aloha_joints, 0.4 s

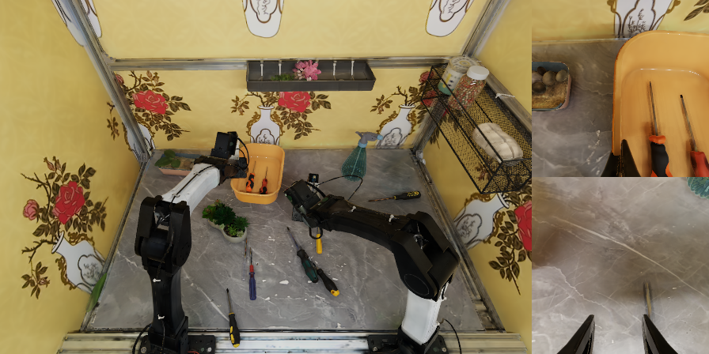R joints 41 108 75 -27 26 43, 393 -68 87, 62 -5 -78, -14 -99 -5, 43. L joints -15 117 95 -26 -1 -10, 532 166 139, 65 -15 -75, -12 -99 10, 3. Camera -124 54 882, 64 1 -77, 0 -100 -2
[-0.264, 2.041, 1.657, -0.462, -0.022, -0.175, 0.03, 0.711, 1.890, 1.304, -0.471, 0.446, 0.748, 0.47]

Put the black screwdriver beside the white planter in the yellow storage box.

[-0.356, 2.172, 1.818, -0.453, 0.063, -0.094, 0.00, 0.566, 1.813, 1.264, -0.520, 0.479, 0.876, 0.46]
